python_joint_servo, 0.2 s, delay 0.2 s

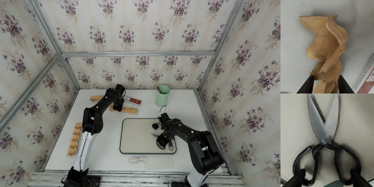R joints 23 99 57 -44 -3 -26, 271 -179 27, 5 7 -100, 75 -66 0, 75. L joints -15 148 134 -65 -3 -99, 523 168 33, 20 -1 -98, 98 -10 20, 40. Camera -108 -53 916, 67 6 -74, 6 -100 -2
right.servo_j([0.393, 1.727, 0.987, -0.765, -0.045, -0.448])
right.gripper.move(0.075)
left.servo_j([-0.264, 2.575, 2.336, -1.137, -0.048, -1.733])
left.gripper.move(0.040)

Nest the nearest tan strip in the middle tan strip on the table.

right.gripper.move(0.074)
left.servo_j([-0.263, 2.569, 2.338, -1.120, -0.040, -1.736])
